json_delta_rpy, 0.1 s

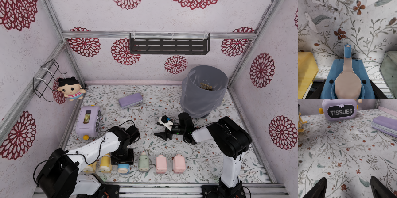R 325 8 59, 23 91 -36, 97 -25 -1, 71. L 125 188 62, -14 1 -99, -1 -100 -1, 57. Camera -131 59 879, 65 0 -76, 0 -100 0

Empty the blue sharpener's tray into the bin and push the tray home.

{"right": {"position": {"x": 0.2, "y": 0.1, "z": 0.4}, "rotation": {"roll": 0.1, "pitch": -0.1, "yaw": 0.0}, "grip": 0.80}, "left": {"position": {"x": -0.4, "y": 0.0, "z": 0.2}, "rotation": {"roll": 0.0, "pitch": 0.1, "yaw": -0.2}, "grip": 0.52}}
